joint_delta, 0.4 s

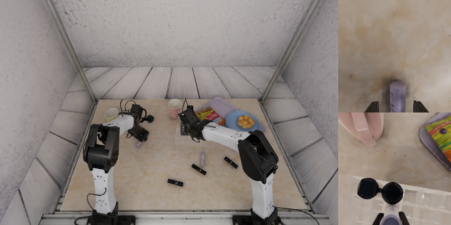R joints 38 116 85 -23 21 29, 442 -41 100, 64 4 -76, 4 -100 -3, 15. L joints -10 118 82 -40 7 27, 425 212 29, 21 -16 -96, -62 -78 -1, 34. Camera -135 61 887, 66 0 -75, 0 -100 0

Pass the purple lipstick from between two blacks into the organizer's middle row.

R501520507501499494517 L503529476545501502485
